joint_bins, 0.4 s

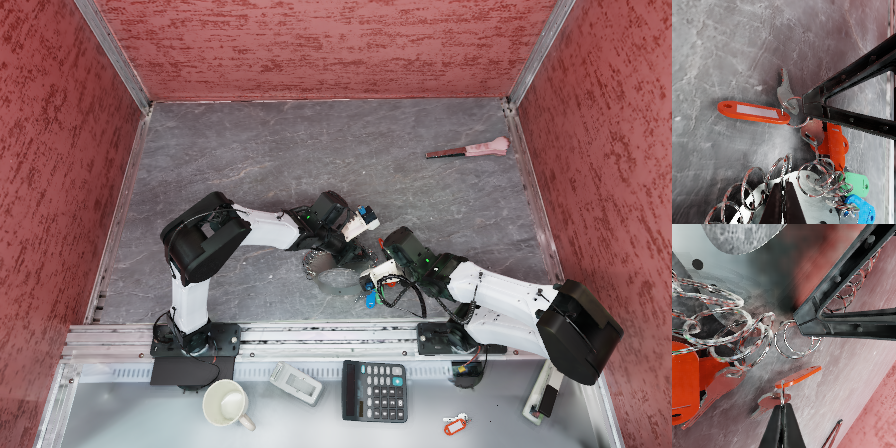R joints 47 59 18 -15 14 -78, 197 -157 44, 57 23 -79, 67 44 60, 1. L joints -51 112 55 5 34 -4, 200 -91 30, -11 -75 -65, -82 -30 48, 2. Camera -189 -20 968, 46 0 -89, -1 -100 -1

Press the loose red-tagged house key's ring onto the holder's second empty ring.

137 133 128 131 133 135 0 131 131 129 130 136 131 0
